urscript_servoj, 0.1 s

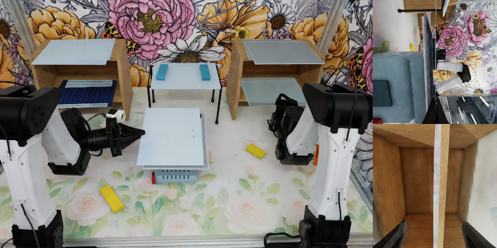R joints -4 121 37 82 7 90, 478 -352 112, 98 -18 -3, -3 0 -100, 71. L joints -4 110 27 86 75 -92, 304 120 144, 20 -98 0, -2 0 100, 1. Camera -246 11 664, 75 -3 -66, -3 -100 2
servoj([-0.0683, 2.1098, 0.6434, 1.4333, 0.1306, 1.5684]) # right
rq_move(54) # right
servoj([-0.0701, 1.9226, 0.4654, 1.5037, 1.3086, -1.6008]) # left
rq_move(251) # left

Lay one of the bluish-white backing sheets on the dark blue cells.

rq_move(57) # right
servoj([-0.0799, 1.9219, 0.4395, 1.5117, 1.3073, -1.6038]) # left
rq_move(255) # left
